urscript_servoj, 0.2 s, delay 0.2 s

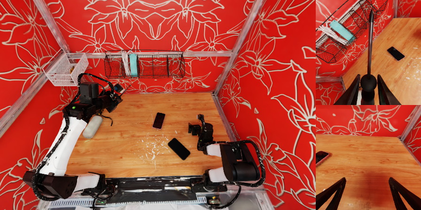R joints 1 82 17 40 -1 -3, 361 -295 80, 91 3 -41, 5 -100 3, 93. L joints -10 76 87 -44 15 41, 366 191 349, 75 -41 -51, -65 -63 -44, 37. Camera -131 -14 866, 65 -1 -76, -2 -100 0
servoj([0.0171, 1.4318, 0.3032, 0.6974, -0.0212, -0.0445]) # right
rq_move(0) # right
servoj([-0.1830, 1.3281, 1.5213, -0.7740, 0.2660, 0.7140]) # left
rq_move(155) # left

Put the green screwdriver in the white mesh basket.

servoj([-0.0423, 1.3021, 1.5101, -0.5435, 0.3254, 0.5714]) # left
rq_move(255) # left
